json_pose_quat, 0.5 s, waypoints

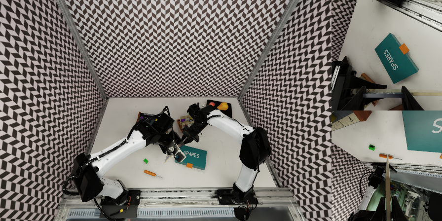R 230 -16 170, -37 63 -68, -55 -74 -38, 9. L 188 1 210, 0 -65 -76, -50 66 -56, 49. Camera -123 71 879, 64 0 -77, -1 -100 0
{"right": {"position": [0.230, -0.016, 0.170], "rotation": [0.284, -0.890, 0.222, 0.280], "gripper": 0.009}, "left": {"position": [0.188, 0.001, 0.210], "rotation": [0.090, 0.242, -0.906, 0.335], "gripper": 0.049}}

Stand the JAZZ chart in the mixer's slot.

{"right": {"position": [0.233, -0.033, 0.186], "rotation": [0.286, -0.890, 0.220, 0.280], "gripper": 0.025}, "left": {"rotation": [0.089, 0.240, -0.906, 0.338], "gripper": 0.006}}
